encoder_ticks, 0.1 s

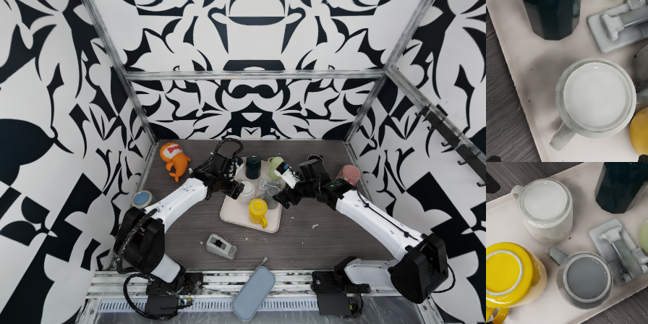R joints 29 75 60 -35 -15 -17, 293 -99 187, 43 52 -74, 77 -64 0, 93. L joints -29 89 66 -32 5 7, 344 96 145, 45 -36 -82, -61 -80 1, 88. Camera -126 63 885, 63 -1 -78, -1 -100 1
2374,2897,2727,1648,1882,1859,93,1723,3057,2803,1689,2101,2126,88

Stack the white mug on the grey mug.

2460,3089,2900,1591,1959,1887,94,1866,3031,2797,1625,2190,2286,88
